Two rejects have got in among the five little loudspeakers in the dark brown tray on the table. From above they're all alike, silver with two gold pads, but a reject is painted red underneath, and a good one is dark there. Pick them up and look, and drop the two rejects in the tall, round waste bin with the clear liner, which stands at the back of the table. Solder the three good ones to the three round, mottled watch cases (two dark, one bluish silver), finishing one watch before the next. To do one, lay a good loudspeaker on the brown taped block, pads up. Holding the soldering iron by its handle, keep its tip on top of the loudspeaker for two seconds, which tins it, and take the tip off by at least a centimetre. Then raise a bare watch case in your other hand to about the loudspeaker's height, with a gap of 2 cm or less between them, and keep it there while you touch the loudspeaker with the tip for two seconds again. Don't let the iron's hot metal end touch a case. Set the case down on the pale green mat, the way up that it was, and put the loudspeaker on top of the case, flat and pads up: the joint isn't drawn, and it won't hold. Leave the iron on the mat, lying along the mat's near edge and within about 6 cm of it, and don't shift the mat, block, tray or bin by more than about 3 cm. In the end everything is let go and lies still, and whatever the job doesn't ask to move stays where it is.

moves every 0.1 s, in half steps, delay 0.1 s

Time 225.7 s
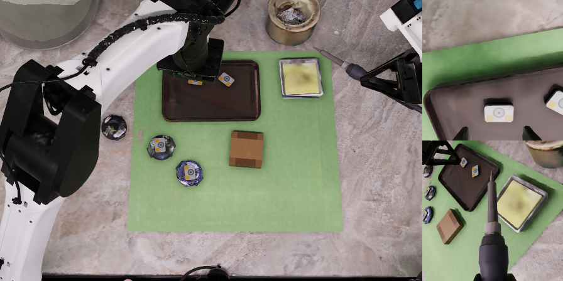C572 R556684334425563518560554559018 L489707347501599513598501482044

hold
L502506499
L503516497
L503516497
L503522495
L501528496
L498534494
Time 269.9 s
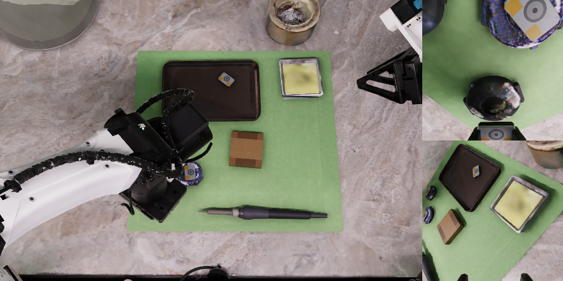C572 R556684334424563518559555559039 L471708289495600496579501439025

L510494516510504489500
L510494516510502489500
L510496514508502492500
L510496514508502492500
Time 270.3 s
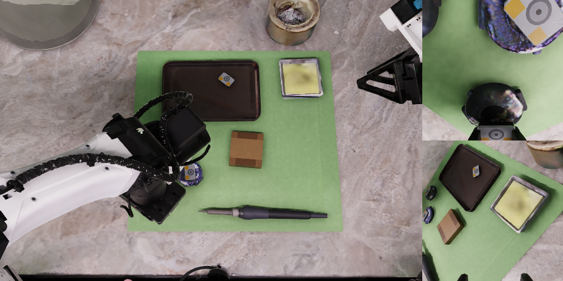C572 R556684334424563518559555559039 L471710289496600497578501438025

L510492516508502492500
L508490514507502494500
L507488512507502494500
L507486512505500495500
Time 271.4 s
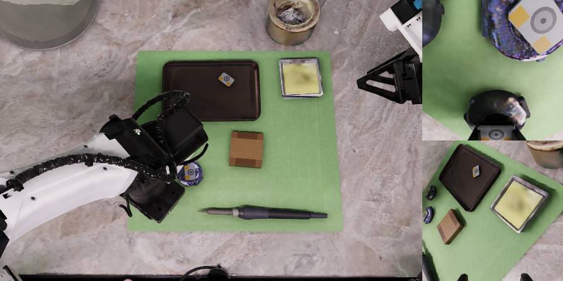C572 R556684334424563518559555559039 L472710290498600498578501438025

L505492505
L505494503
L502498501
hold
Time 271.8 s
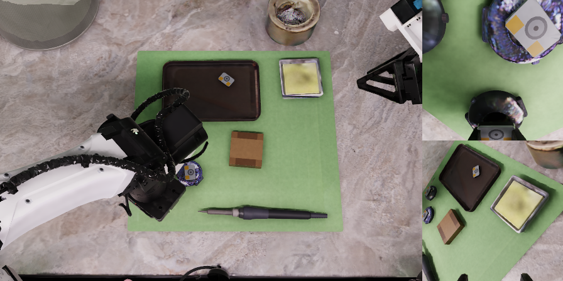C572 R556684334424563518559555559039 L472709291500600500578500438025

hold
hold
L500500500500500500518
L502500499500500500518
L502500499500500500512
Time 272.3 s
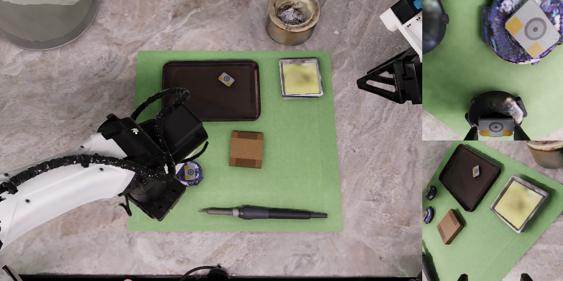C572 R556684334424563518559555559039 L472709291500600500578500438036

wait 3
L505486503505500497500
L508472506508500492500
L511452511515500486500
L514442513518500481500
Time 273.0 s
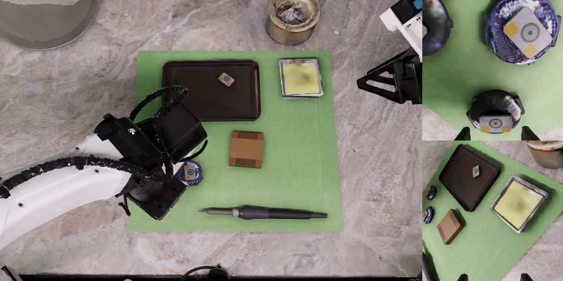C572 R556684334424563518559555559039 L473707292503600503578500438042

L520450528513500486500
L524462543509500494500
L533486562
L531506570501502502500
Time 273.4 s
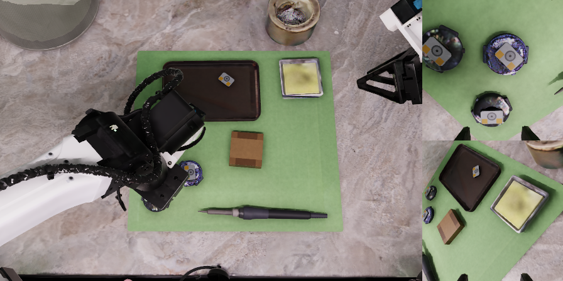C572 R556684334424563518559555559039 L478697297512599512578498437042

L527522569
L529524569501504504500
L536518573
L539518575504504499500
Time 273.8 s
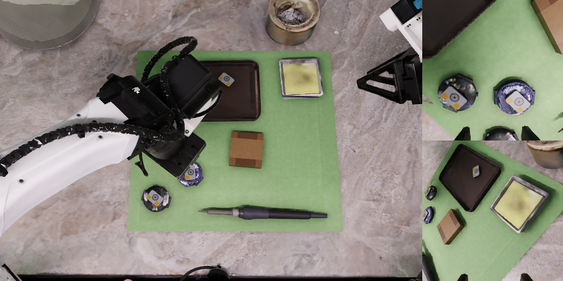C572 R556684334424563518559555559039 L484698309512599513578499437042

L540518578
L538522579504502499500
L538522579
L535524576502502501500
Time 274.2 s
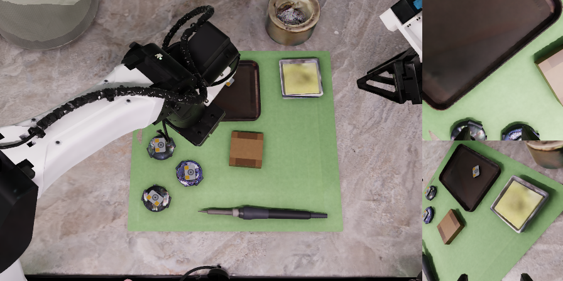C572 R556684334424563518559555559039 L491698322514598516577499437042

L535524576502504501500
L531526570
L529532571499502502500
L526536567499502502500
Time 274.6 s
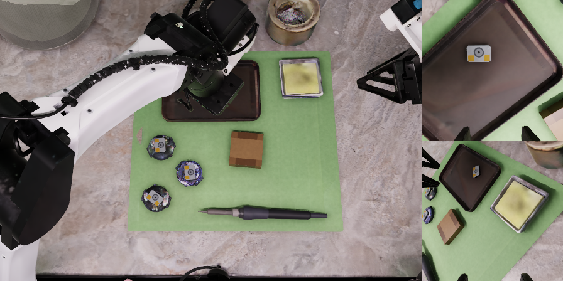C572 R556684334424563518559555559039 L499698335517597520577500436042

L518538553
L510550537495502505500
L504558524495502505500
L502562516495502505500
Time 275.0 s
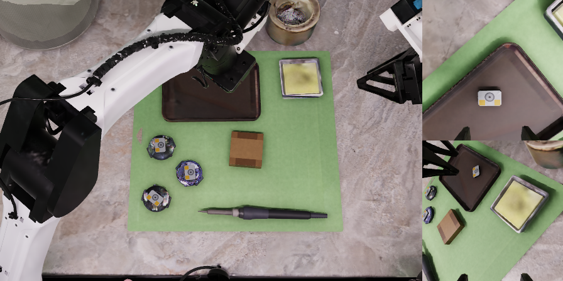C572 R556684334424563518559555559039 L504701345517596522576501435042

L500554515
L500548515
L499542513498500501500
L498542509
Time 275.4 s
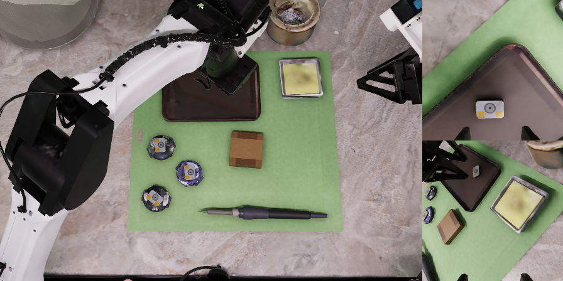C572 R556684334424563518559555559039 L504705345516597520576501435042

L495548505495500503500
L494552502493500506500
L492556500491500506500
L492552500493500506500
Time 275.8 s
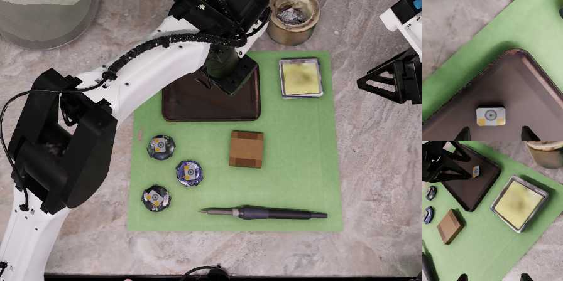C572 R556684334424563518559555559039 L504708346516597520576501435042

L494540502495500503500
L495532503
L495530503
L495530503
L495530503
L495530503
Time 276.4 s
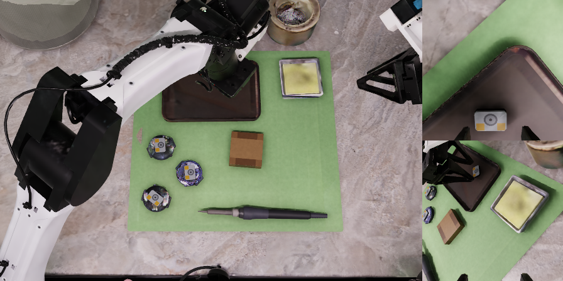C572 R556684334424563518559555559039 L504710346514597518576501435042

L497528503
L499518502
L502506501
L502506499
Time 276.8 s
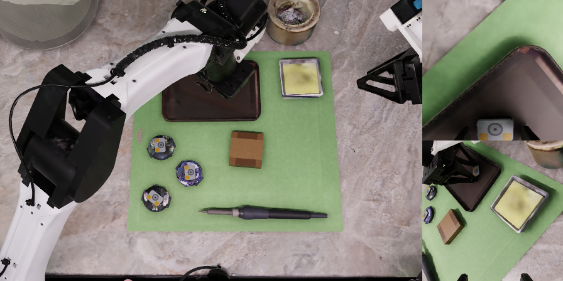C572 R556684334424563518559555559039 L503713346514598517576501435042

L502506499
L500506500
L500506500
L500504500
L500506500
L500504500
L500504500
L500504500
L500506500
L500508500
L500508500500500500476
L500508500500500500476
L496508499499500502487
L493508496497500505494
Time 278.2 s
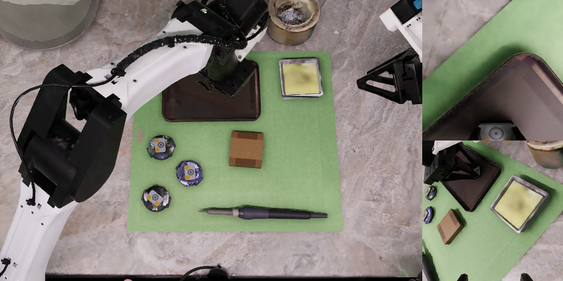C572 R556684334424563518559555559039 L504713347515597518576500435025

L492508494497500505494
L492508494497500505494
L495494497501500502504
L498480499504500499500
L499460502507500496500
L501440504511500493500
L504424499507496486500
L505410495504494476500
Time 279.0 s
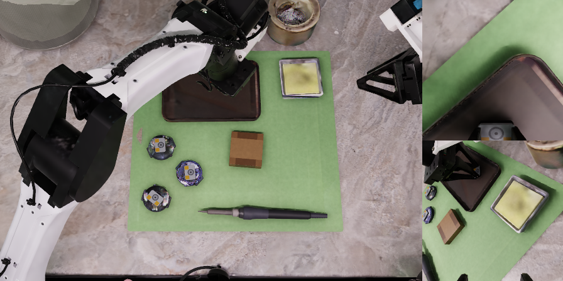C572 R556684334424563518559555559039 L504713347515597518576500435025

L507390480500490463500
L512370468499488451500
L522358459497486443500
L532356458498486438500
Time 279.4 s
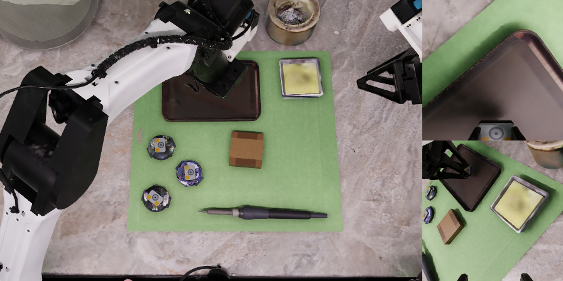C572 R556684334424563518559555559039 L502707343523596516578491438025

L534364456496486439500
L531374454494486439500
L528384459496488445500
L528388466497490449500
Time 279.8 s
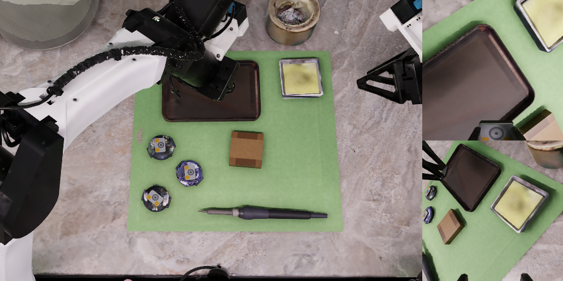C572 R556684334424563518559555559039 L503696336543589514578471445025

L527400476501494456500
L524410481501496465500
L519422487503498472500
L514428490504498478500
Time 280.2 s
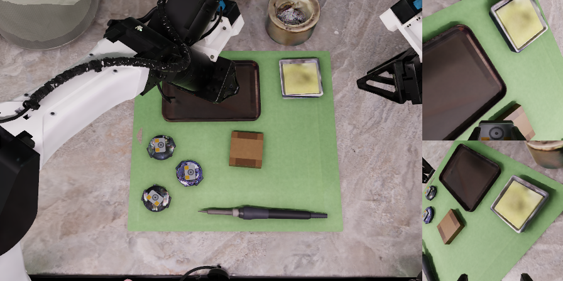C572 R556684334424563518559555559039 L505691333554583513576459449025

L510432491506500482500
L509432494508500483500
L509432494508500483500
L509432494508500483500
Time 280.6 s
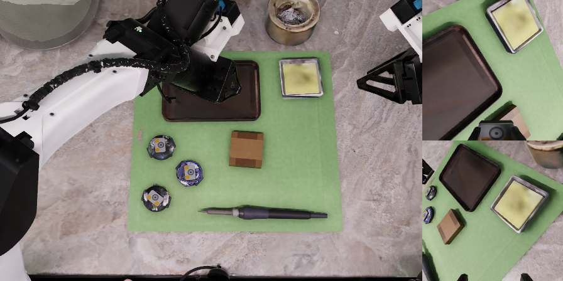C572 R556684334424563518559555559039 L506690333555582513576457450025

L509438494507500486500
L506454498506500490500
L504478499503500495500
L502496499
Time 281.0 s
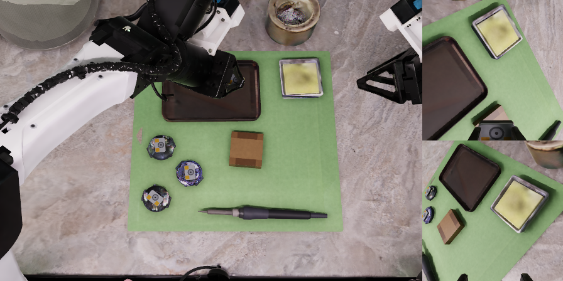C572 R556684334424563518559555559039 L507682332560578516573454449025

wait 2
L491494506502498501500
L484484510505496503500
L462460527512490505500
L444438538517484508500
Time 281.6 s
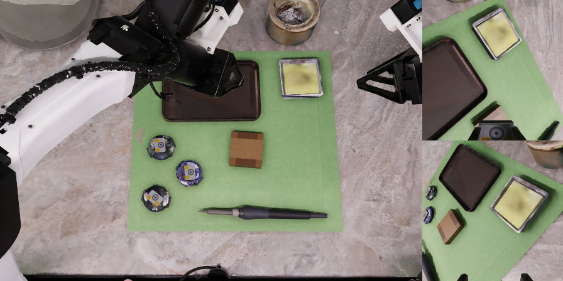C572 R556684334424563518559555559039 L506681333561578516573454450025

L423412552523478510500
L413396563528476513500
L406392565531474516500
L401398564530474519500
